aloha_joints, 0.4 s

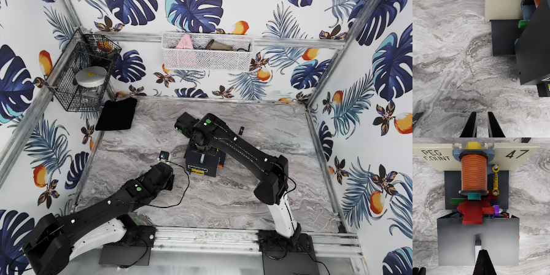R joints 54 122 127 -85 20 65, 305 18 203, 37 -6 -93, -22 -98 -2, 0. L joints -42 55 25 -19 -22 -22, 238 176 103, 71 -13 -70, -19 -98 -1, 11. Camera -144 17 936, 56 0 -83, 3 -100 2
[-0.735, 0.953, 0.440, -0.334, -0.386, -0.389, 0.12, 0.951, 2.132, 2.219, -1.479, 0.352, 1.133, 0.00]

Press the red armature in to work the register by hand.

[-0.729, 0.960, 0.466, -0.356, -0.365, -0.368, 0.11, 0.953, 2.225, 2.319, -1.500, 0.353, 1.126, 0.00]
